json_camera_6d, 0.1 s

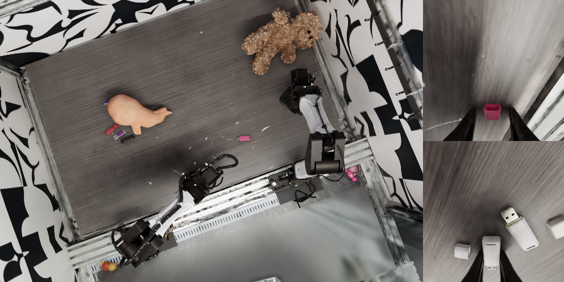R 306 -147 1383, -1 1 100, 81 58 0, 17. L -59 173 1369, 0 5 100, 55 83 -4, 41. Camera 1389, 0 -5 -100
{"right": {"position": [0.306, -0.147, 1.383], "rotation": [0.582, -0.813, 0.011, 0.813, 0.582, 0.002], "gripper": 0.017}, "left": {"position": [-0.059, 0.173, 1.369], "rotation": [0.835, -0.549, 0.031, 0.550, 0.834, -0.043], "gripper": 0.041}}

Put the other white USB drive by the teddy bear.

{"right": {"position": [0.307, -0.135, 1.382], "rotation": [0.581, -0.813, 0.047, 0.814, 0.580, -0.034], "gripper": 0.009}, "left": {"position": [-0.059, 0.173, 1.370], "rotation": [0.835, -0.549, 0.031, 0.550, 0.834, -0.043], "gripper": 0.042}}
